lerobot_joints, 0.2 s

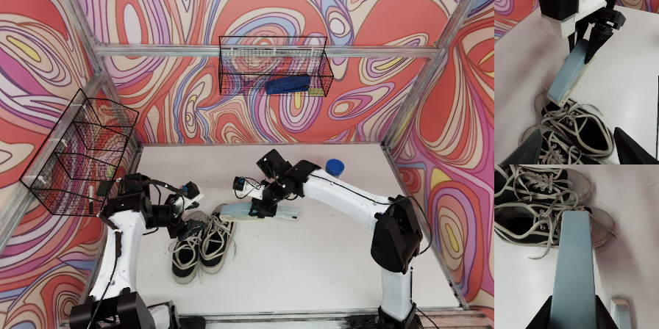R joints 42 115 99 -49 -19 -30, 314 64 151, 8 52 -85, 98 -22 -4, 32. L joints 11 70 59 -62 53 69, 254 221 216, 33 -75 -58, -91 -42 2, 69. Camera -132 95 884, 65 -2 -76, -2 -100 0
{"right_j1.pos": 42.4, "right_j2.pos": 114.5, "right_j3.pos": 99.4, "right_j4.pos": -49.3, "right_j5.pos": -19.1, "right_j6.pos": -29.5, "right_grip.pos": 34, "left_j1.pos": 11.3, "left_j2.pos": 70.1, "left_j3.pos": 58.6, "left_j4.pos": -62.5, "left_j5.pos": 52.7, "left_j6.pos": 68.8, "left_grip.pos": 74}

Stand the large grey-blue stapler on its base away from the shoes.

{"right_j1.pos": 40.3, "right_j2.pos": 118.7, "right_j3.pos": 109.0, "right_j4.pos": -56.4, "right_j5.pos": -31.9, "right_j6.pos": -45.4, "right_grip.pos": 0, "left_j1.pos": 11.3, "left_j2.pos": 70.1, "left_j3.pos": 58.6, "left_j4.pos": -62.5, "left_j5.pos": 52.7, "left_j6.pos": 68.8, "left_grip.pos": 73}
